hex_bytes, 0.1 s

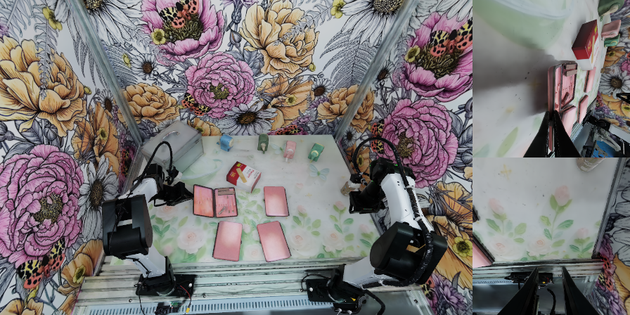R 470 731 359, 0 100 -1, 100 0 -2, 33. L -181 808 458, 66 70 27, 71 -70 8, 7. Camera 885, 2 76 64, 100 -2 0

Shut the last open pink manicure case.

800800800800800800A8887283178F8F67FB889F9F
